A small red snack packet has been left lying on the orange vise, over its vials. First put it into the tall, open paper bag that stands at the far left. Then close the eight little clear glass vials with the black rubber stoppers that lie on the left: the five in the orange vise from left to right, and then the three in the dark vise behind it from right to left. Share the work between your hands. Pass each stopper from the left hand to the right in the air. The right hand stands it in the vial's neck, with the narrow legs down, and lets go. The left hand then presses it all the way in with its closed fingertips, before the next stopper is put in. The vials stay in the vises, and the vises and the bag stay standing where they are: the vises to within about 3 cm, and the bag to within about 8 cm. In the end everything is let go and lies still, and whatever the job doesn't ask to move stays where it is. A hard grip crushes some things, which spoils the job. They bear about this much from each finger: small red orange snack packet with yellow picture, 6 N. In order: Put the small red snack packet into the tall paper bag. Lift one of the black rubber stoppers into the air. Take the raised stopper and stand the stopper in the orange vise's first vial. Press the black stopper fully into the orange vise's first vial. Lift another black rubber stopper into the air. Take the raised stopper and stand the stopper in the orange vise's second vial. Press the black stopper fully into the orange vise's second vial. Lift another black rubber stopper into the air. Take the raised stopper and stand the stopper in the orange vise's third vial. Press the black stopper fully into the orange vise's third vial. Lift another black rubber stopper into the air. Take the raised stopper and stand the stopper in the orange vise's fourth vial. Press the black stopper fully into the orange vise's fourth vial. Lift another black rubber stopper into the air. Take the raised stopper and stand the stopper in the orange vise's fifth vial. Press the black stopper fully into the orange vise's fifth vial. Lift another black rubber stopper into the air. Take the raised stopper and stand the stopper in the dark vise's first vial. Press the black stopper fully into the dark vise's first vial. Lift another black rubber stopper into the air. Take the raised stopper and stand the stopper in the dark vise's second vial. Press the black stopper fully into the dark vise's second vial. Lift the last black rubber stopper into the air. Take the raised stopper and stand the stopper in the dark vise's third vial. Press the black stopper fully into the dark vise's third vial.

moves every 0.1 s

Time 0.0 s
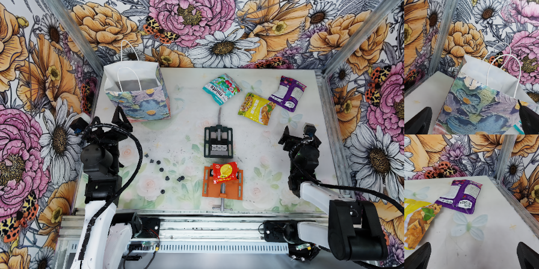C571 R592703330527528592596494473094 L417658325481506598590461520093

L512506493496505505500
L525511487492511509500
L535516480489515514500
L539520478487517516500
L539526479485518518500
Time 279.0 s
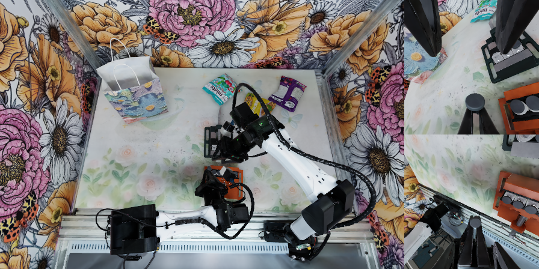C571 R505689292441576473581558490042 L498702286486541590579560485008

R491510492493501501500 L504485507505500499500
R492511491494499500500 L503487506505500499500
R491511491494498500500 L502488506505499498500
R493510492495498500500 L502488506505499498500
R495507493496499500500 L503488506505499498500
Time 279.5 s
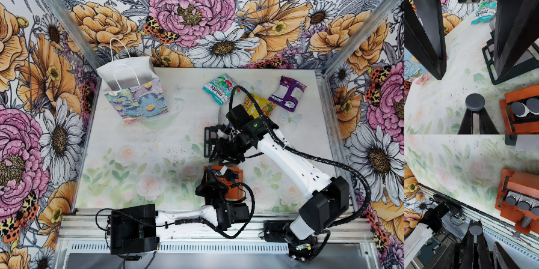C571 R503692291442575469581557487042 L498701287486540591578560486008

R496504494 L502489505504499498500
R497504494 L502492503503500498500
R497504494 L500496501
R497504495 L500498500
R498504495
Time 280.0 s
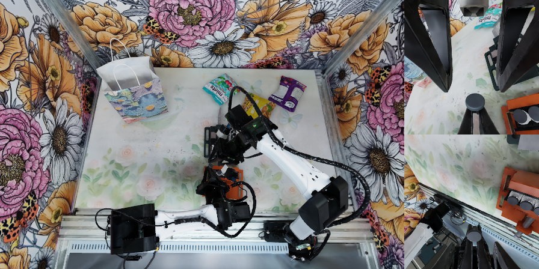C571 R502692291441575469581558487042 L499699288486537592579560488008

R499504496
R500503497
R500502499
hold
hold
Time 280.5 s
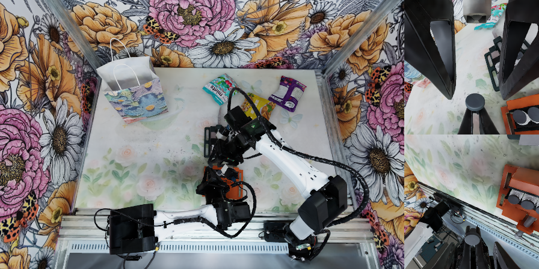C571 R502693290441574467581557486042 L499698288486537592580559488008

hold
hold
hold
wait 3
R498502499
R496504499500499500500
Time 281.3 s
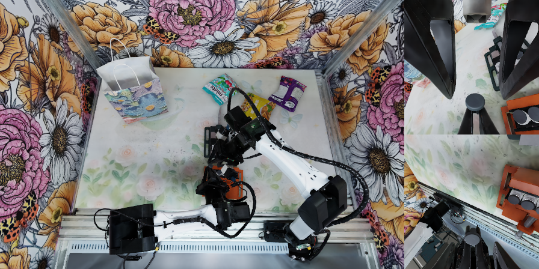C571 R502693290441574467581558486042 L499698288486537592580559488008

R496504499
R496505499499498499500
R496505499
R496503499
R497500499500499500500
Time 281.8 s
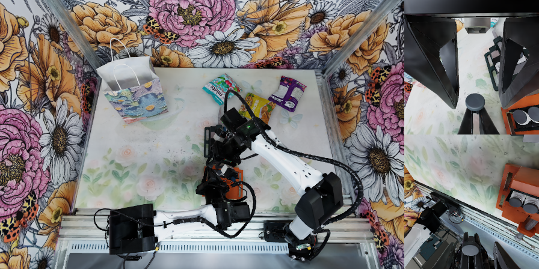C571 R500696288443574465582556487042 L499698288486537592580559488008

R498498501
R498498501
R499498501
R499497502
R499497502
R499497502
R499498501
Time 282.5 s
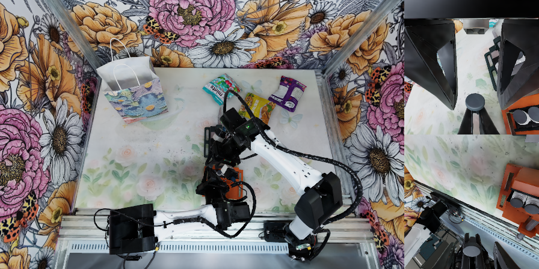C571 R500696289443574465582556487042 L499698288486537592580559488008

hold
hold
hold
R500499500500500500472
R500499500500500500472
R500500500500500500485
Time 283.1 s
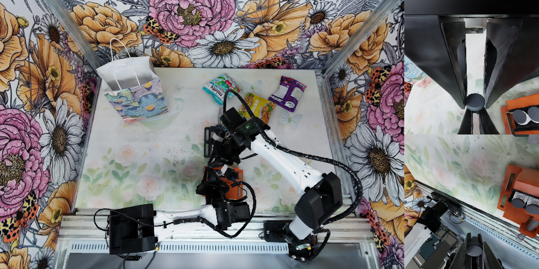C571 R500695289443574465581557487018 L499698288486537592580559488008

hold
hold
hold
R500500500500500500506 L500500500500500500512
L500500500500500500512
L500500500500500500508
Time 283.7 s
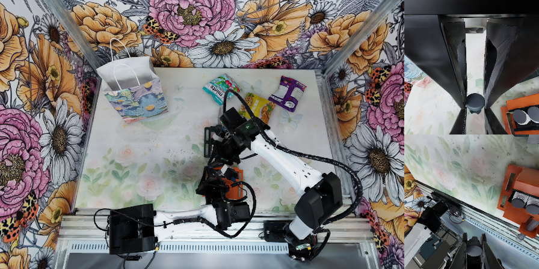C571 R500695289443574465581557487018 L499698288486537592580559488019

hold
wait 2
R503497502 L498501491
R505494503 L496503481
R506498510505493497500 L492505471493498498500
R506505515510487494500 L489507465485497496500
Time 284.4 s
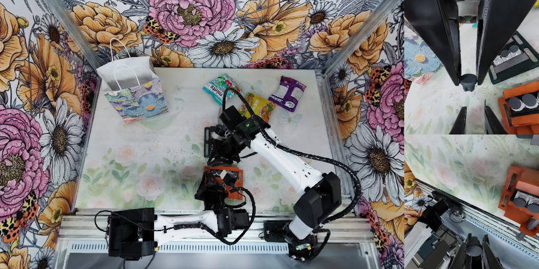C571 R499693290444575465582557491018 L498699282488540591580558485019

R508512519514482491500 L479507482480495494500
R512517519516480489500 L471505497477494492500
R515516519517479488500 L466503511476494491500
R515516519517478488500 L469506517475496491500
R514515519518477487500 L475510517475499492481
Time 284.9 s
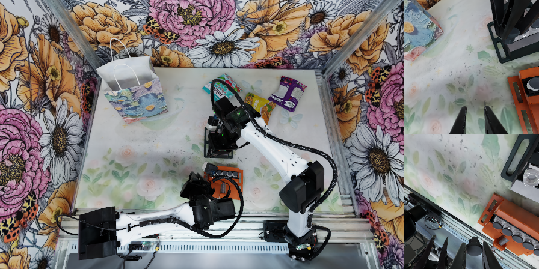C571 R500698300458586471585548520018 L484700283486564575588543480013

R514516518518477487500 L479512516474501492481
R513516518518477487500 L481511516474502492494
R514516519517477487500 L483510516475503491500
R513515521518477487500 L483509515475504490500
R513515522518477487500 L483509514475505490500
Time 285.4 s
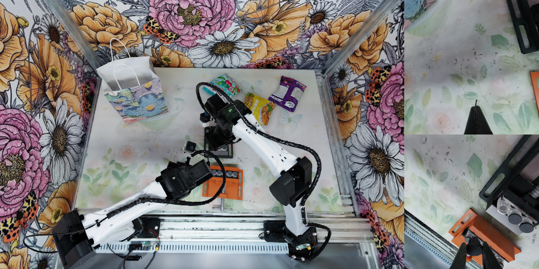C571 R502703308476595482581530551018 L471702291488585551593527476000

R513517520518477487500 L484508514475505489500
R511517518517479488500 L487505514477505489500
R509515515514483490500 L496500510483506490500
R508517510512486491500 L500500509485506491500
R508518506510488491500 L500503507486506493500
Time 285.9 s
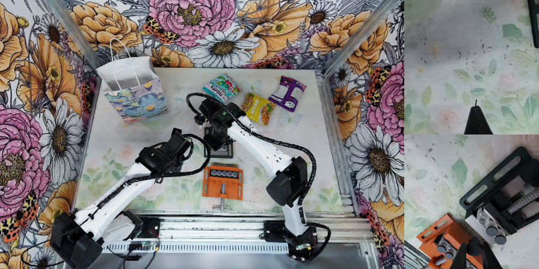C571 R504708312489599494570512571018 L463703296498596529596511473000

R508517504509489492500 L498502509487504494500
R505510505510490495500 L497501508490503494500
R504505506509492496500 L499500507492503495500
R504500505508494497500 L501500505494503496500
R503497506507496498500 L504499505496503497500
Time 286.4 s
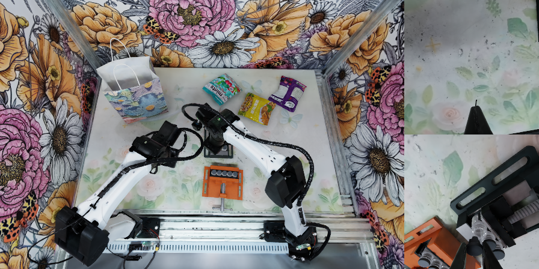C571 R505714312496600498563504578018 L460704298502598518596503471000

R503499504505497498500 L505499504498502497500
R503501503503498498500 L505499505499501498500
R503502502502498498500 L505499506
R503501501 L504499506
R503501501 L504499505
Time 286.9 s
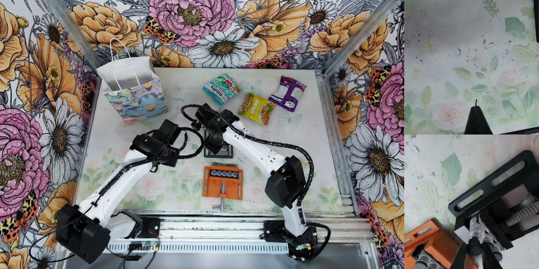C571 R505714313496600499562503579018 L461704298503599517595502470000

R503501501 L502499504
R503501501 L502499502
R503501501 L501500502
R503501501
R503501500
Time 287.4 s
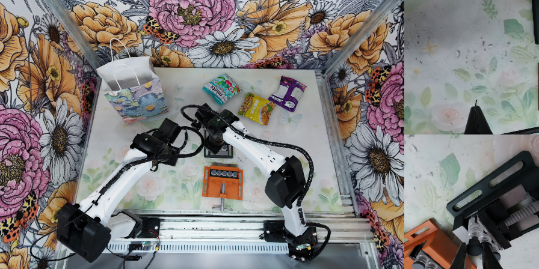C571 R505714313497600501561501579018 L461704299504599517595502470000

R502501499
R502501499
hold
hold
R500498500
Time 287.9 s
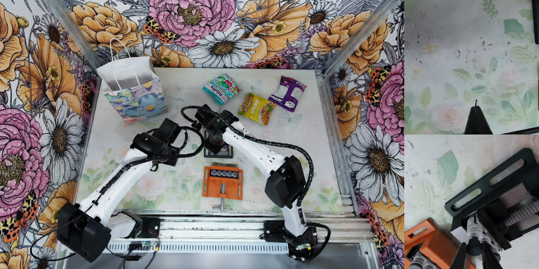C571 R506715313498600501561501580018 L461704299504599517595502470000

R500498500
R500498500
R500498500
R500498500
R500498500
R500498500
R500498500
R500498500
R500498500
R500498500
R500498500
R500498500
R500498501
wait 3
R499500501
R499500502
hold
R499501502
R499500502
R499500502
hold
R499501502
R499501501
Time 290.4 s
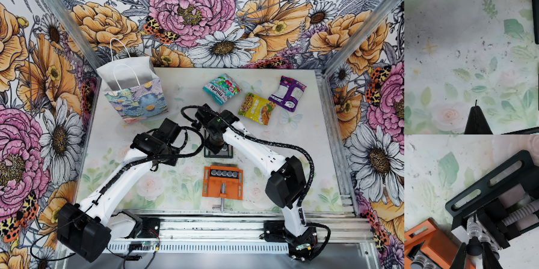C571 R505714313497600501561501580018 L461704299504599517595502470000

R500502500
R500502500
R500502500
R500502500
R500503500
R500503500
R500503500
R501503500
R501503500
R500503500
R500502499
R500503499
R500502500
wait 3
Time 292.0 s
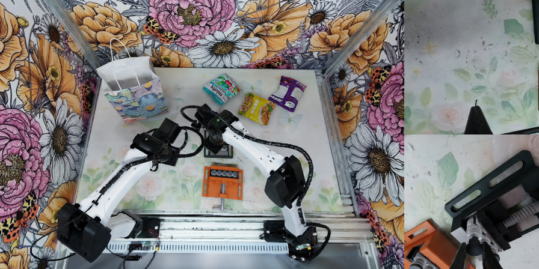C571 R505715313497600501561501580018 L461704299504599517595502470000

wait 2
R501500500
R501502499
R501503499
R502504498
R502505498499501499500
R503507498
R503507498
R503508498498500498500
R502509497498500498500
R502508497
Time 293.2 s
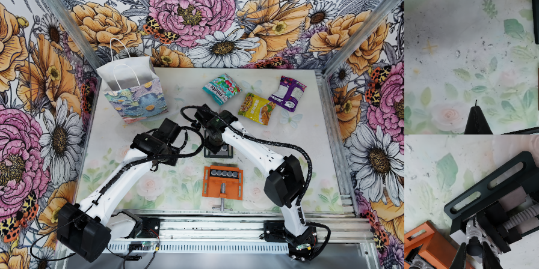C571 R505716314498600501561501580018 L461704299504599517595502470000

R502505498
R502505498
R502505498
R502505498
R502505498
R501504499
R501502499
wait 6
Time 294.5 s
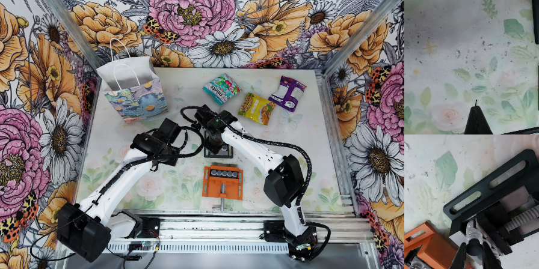C571 R505717313498600500561501580018 L461704299504599517595502470000

R501501499499500500515
R501501499499500500515
R500500500500500500510
R499497501
R499497501
R499497501
R499489501502500502500
R499481501504500503500
R508470498506500507510
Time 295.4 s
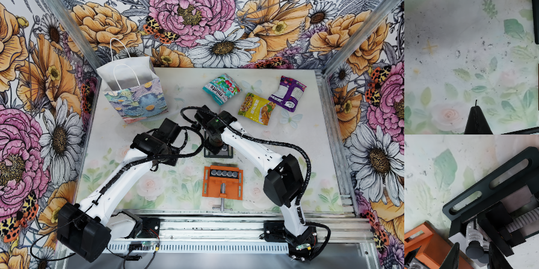C571 R506718313499600500561501580034 L461704299504599517595502470000

R518459495509500511510
R521454494510500512506
R525458495511500514500 L512501503498500500500
R526470497512499515500 L524502507
R532481493511498514500 L533502510497500500500
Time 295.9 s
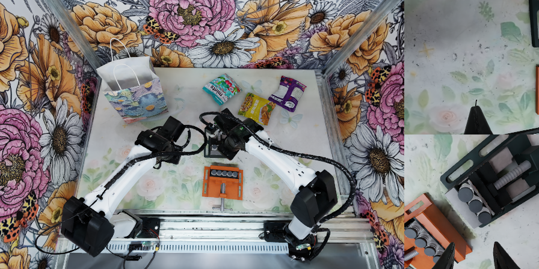C571 R519709307490599507562501578042 L465705301503599515595502469000

R521484498510498512500 L527501506
R518480501511497514500 L527500507498498500500
R519480501512497515500 L528501507497498500500
R528481494512497515500 L534501509497498501500
R521480498511497513500 L526503504497498501500
